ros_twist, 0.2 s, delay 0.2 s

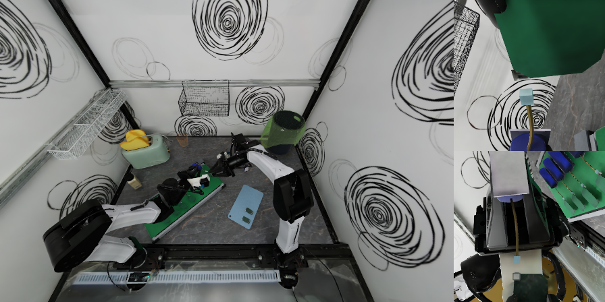R 297 -6 229, -29 89 -34, -30 -43 -85, 22. L 346 71 193, 90 -43 -8, -25 -33 -91, 19. Camera -55 -71 801, 64 0 -77, 0 -100 0

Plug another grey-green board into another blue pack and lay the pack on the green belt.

right_twist: {linear: {x: -0.006, y: -0.001, z: 0.009}, angular: {x: 0.01, y: 0.03, z: 0.02}}
right_gripper: {position: 0.000}
left_twist: {linear: {x: 0.003, y: 0.006, z: -0.007}, angular: {x: -0.04, y: -0.04, z: -0.04}}
left_gripper: {position: 0.000}
